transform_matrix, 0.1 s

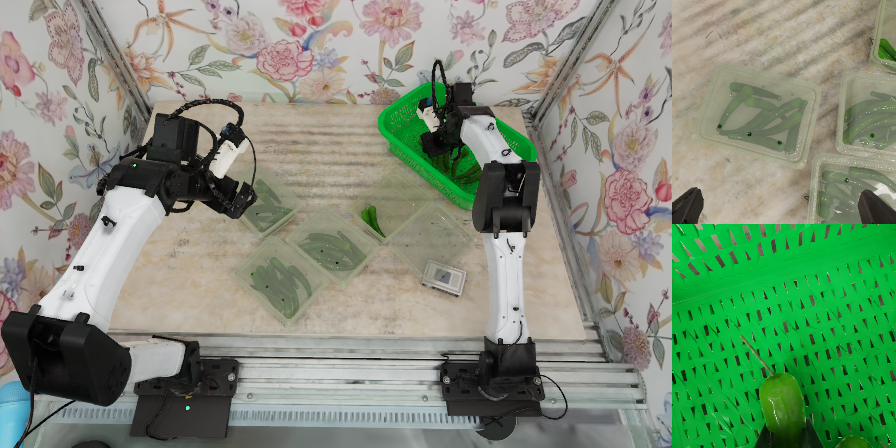R 605 -239 24, 42 22 -88, 45 -89 0, 15. L 318 211 230, 51 -33 -80, -55 -84 -1, 90. Camera -148 13 885, 51 0 -86, 1 -100 1
right matrix: 0.786 0.449 0.424 0.605 0.394 -0.893 0.216 -0.239 0.476 -0.003 -0.879 0.024; gripper: 0.015
left matrix: 0.666 -0.546 0.509 0.318 -0.437 -0.838 -0.327 0.211 0.605 -0.005 -0.796 0.230; gripper: 0.090

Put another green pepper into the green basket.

right matrix: 0.786 0.449 0.424 0.605 0.394 -0.893 0.216 -0.239 0.476 -0.003 -0.879 0.027; gripper: 0.033
